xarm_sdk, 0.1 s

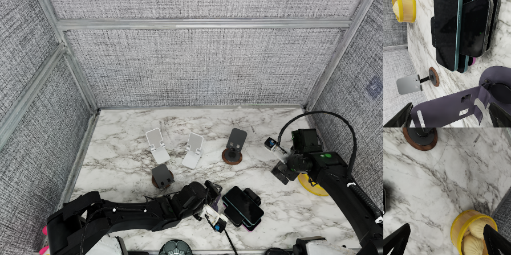R 295 -281 169, 52 1 -86, 63 -68 37, 91. L 199 -20 97, 48 -65 -60, -38 46 -80, 91. Camera -140 57 896, 64 0 -77, -1 -100 -1
right.set_servo_cartesian([295.2, -281.0, 169.1, 156.4, -21.1, 51.7])
right.set_gripper_position(845)
left.set_servo_cartesian([198.7, -19.7, 97.3, -126.7, -1.3, -142.7])
left.set_gripper_position(842)

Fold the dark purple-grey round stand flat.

right.set_servo_cartesian([295.1, -281.0, 169.0, 156.4, -21.1, 51.7])
right.set_gripper_position(849)
left.set_servo_cartesian([199.8, -19.6, 94.4, -127.2, -1.2, -142.6])
left.set_gripper_position(850)
